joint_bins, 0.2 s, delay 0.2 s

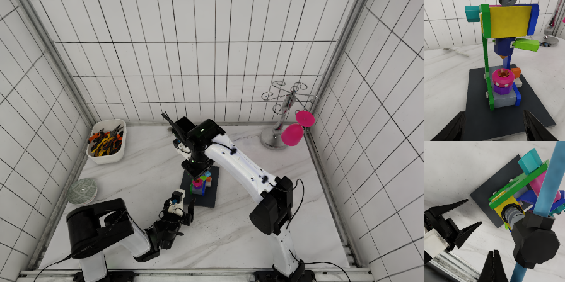R joints 44 118 126 -88 1 0, 303 -12 223, 16 12 -98, 70 -72 3, 0. L joints -61 107 20 70 -43 -10, 272 41 85, 93 -29 -21, -30 -95 0, 63. Camera -126 -65 893, 65 0 -76, 0 -100 -1

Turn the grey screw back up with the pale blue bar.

125 127 126 128 128 127 0 128 128 128 128 128 128 174
